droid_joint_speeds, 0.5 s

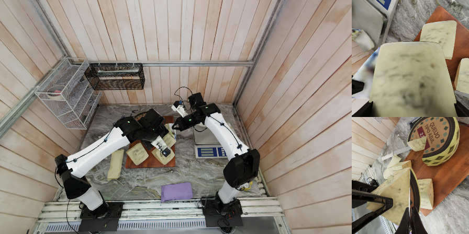R joints 21 97 97 -61 -39 -4, 331 -68 264, 12 73 -68, 61 -59 -53, 1. L joints -49 97 101 -65 -7 97, 282 7 244, 39 -29 -87, -49 74 -47, 86. Camera -114 -66 890, 63 -2 -77, -2 -100 0

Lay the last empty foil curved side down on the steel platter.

[-0.02, 0.01, -0.05, 0.05, -0.01, -0.02, 1.00, -0.01, -0.01, 0.07, -0.08, -0.01, -0.01, 0.11]
